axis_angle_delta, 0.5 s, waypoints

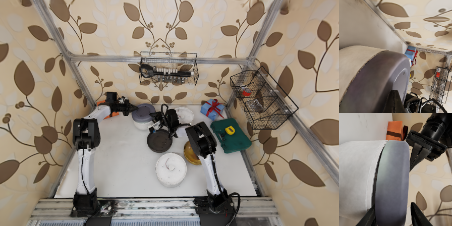R 510 36 117, 54 81 -21, 12 17 98, 46. L 582 150 132, 38 -82 -43, 20 -38 90, 0. Camera -117 -52 863, 66 -3 -75, -3 -100 2

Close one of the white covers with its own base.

right position: -2.1 -3.5 1.0; rotation: -0.96 0.07 0.26 0.9; gripper: 4.6
left position: -0.3 0.3 -2.9; rotation: 0.44 0.81 0.38 4.4
